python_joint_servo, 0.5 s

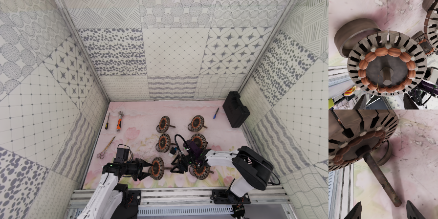R joints 47 94 36 6 -43 -5, 149 17 45, -19 79 -58, 85 -17 -50, 54. L joints -7 44 22 -47 53 -76, 122 154 103, 11 -83 -55, 81 -25 53, 48. Camera -94 69 906, 63 0 -77, -1 -100 0
right.servo_j([0.817, 1.639, 0.624, 0.098, -0.744, -0.080])
right.gripper.move(0.054)
left.servo_j([-0.118, 0.760, 0.387, -0.827, 0.919, -1.318])
left.gripper.move(0.048)

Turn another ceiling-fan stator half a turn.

right.servo_j([0.825, 1.648, 0.592, 0.187, -0.706, -0.060])
left.servo_j([-0.103, 0.765, 0.386, -0.807, 0.901, -1.352])
left.gripper.move(0.049)
